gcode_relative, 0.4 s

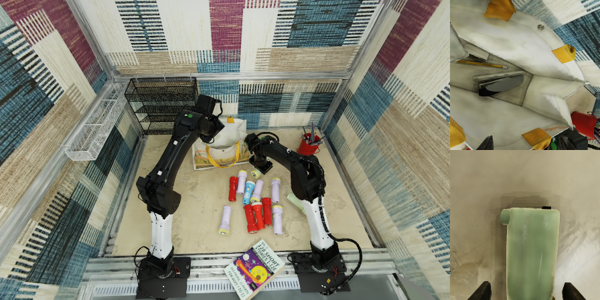R 434 -136 33, 16 -16 -97, -77 -63 -2, 60. L 467 92 291, 58 -26 -77, 40 -74 55, 55. Camera -117 58 880, 63 -1 -78, -3 -100 -2

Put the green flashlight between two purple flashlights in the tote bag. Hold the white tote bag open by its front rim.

T1 G91 G1 X0.0 Y-0.5 Z-1.6 A0.0 B0.4 C-0.2 S60.1
T2 G91 G1 X-5.5 Y2.6 Z-37.3 A-2.9 B14.0 C16.9 S55.7
